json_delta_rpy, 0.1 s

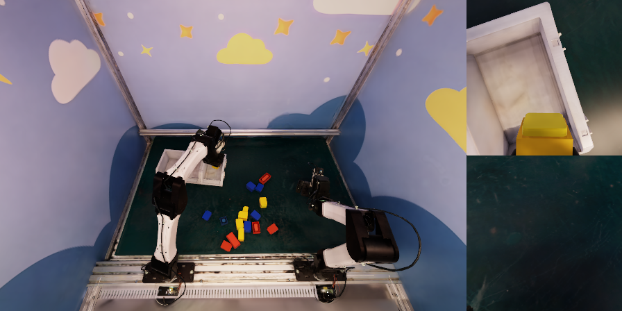R 369 -350 63, 76 -20 -62, -27 -96 -2, 97. L 461 130 135, 29 -12 -95, -42 -91 -1, 31. Camera -113 48 908, 63 -1 -78, -1 -100 0

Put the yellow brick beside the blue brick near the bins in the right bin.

{"left": {"position": {"x": 1.8, "y": 0.8, "z": -2.3}, "rotation": {"roll": -0.2, "pitch": 0.0, "yaw": 0.6}, "grip": 0.00}}
